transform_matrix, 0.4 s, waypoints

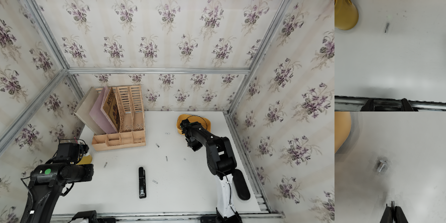R 403 -242 32, 7 -37 -93, -91 -41 10, 3. L 181 314 211, 33 3 -94, 7 -100 -1, 28. Camera -63 -26 883, 68 -3 -73, -2 -100 2
right matrix: 0.418 -0.906 0.066 0.403 -0.834 -0.412 -0.368 -0.242 0.360 0.099 -0.928 0.032; gripper: 0.003
left matrix: 0.940 0.073 0.332 0.181 0.067 -0.997 0.031 0.314 0.333 -0.007 -0.943 0.211; gripper: 0.028

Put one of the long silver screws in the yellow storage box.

right matrix: 0.384 -0.911 0.150 0.420 -0.839 -0.413 -0.354 -0.234 0.385 0.010 -0.923 0.051; gripper: 0.000
left matrix: 0.941 0.073 0.332 0.181 0.067 -0.997 0.031 0.314 0.333 -0.007 -0.943 0.211
